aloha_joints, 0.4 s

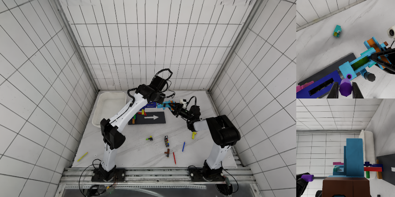R joints 11 108 41 68 -43 93, 416 -100 181, 58 82 0, -2 1 -100, 29. L joints -41 116 128 -64 -11 -13, 402 -9 288, 57 -27 -78, -44 -90 -1, 15. Camera -120 61 893, 65 0 -76, 0 -100 0
[-0.719, 2.017, 2.227, -1.124, -0.184, -0.218, 0.16, 0.196, 1.876, 0.712, 1.186, -0.743, 1.622, 0.31]

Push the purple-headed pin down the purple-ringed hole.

[-0.719, 2.017, 2.227, -1.124, -0.184, -0.218, 0.00, 0.234, 1.884, 0.716, 1.195, -0.692, 1.618, 0.00]
